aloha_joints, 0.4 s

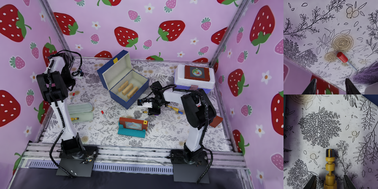R joints 30 104 58 -33 -20 -58, 272 -83 23, 0 38 -92, 100 0 0, 39. L joints 18 132 115 -76 -10 58, 402 465 67, -13 16 -98, -66 -75 -4, 42. Camera -194 -42 911, 56 1 -83, 4 -100 1
[0.314, 2.312, 2.008, -1.332, -0.183, 1.016, 0.45, 0.530, 1.822, 1.020, -0.570, -0.344, -1.016, 0.42]

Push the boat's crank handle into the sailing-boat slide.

[0.331, 2.390, 2.095, -1.434, -0.098, 0.647, 0.46, 0.529, 1.838, 1.021, -0.563, -0.334, -1.016, 0.41]
